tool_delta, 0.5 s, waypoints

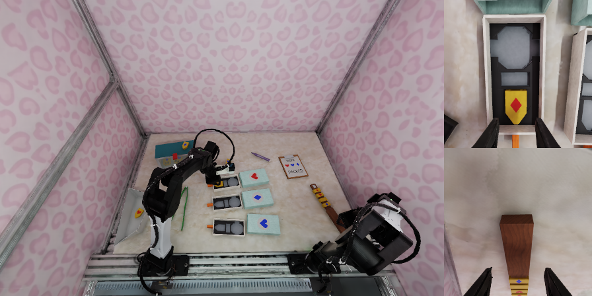R 536 834 271, -5 98 20, -96 0 -27, 52. L -26 837 475, 32 95 5, 17 -1 -99, 38. Camera 893, 0 77 64, 100 0 0

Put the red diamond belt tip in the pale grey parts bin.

R500500500500500500499 L499498524500500499501
